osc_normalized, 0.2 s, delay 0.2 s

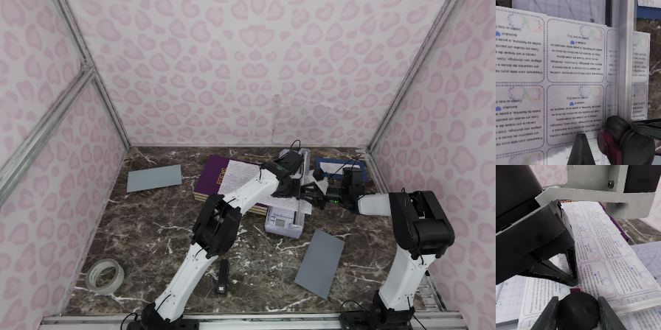R 423 -151 101, 40 85 -35, 90 -43 -2, 38. L 432 -109 77, 30 -37 -88, -27 -92 30, 0. Camera -112 101 889, 65 -5 -76, -5 -100 3

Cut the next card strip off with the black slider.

[0.319, -0.085, 0.001, 0.000, -0.003, -0.003, 0.31, 0.000, 0.000, 0.000, 0.000, 0.000, 0.000, 1.00]
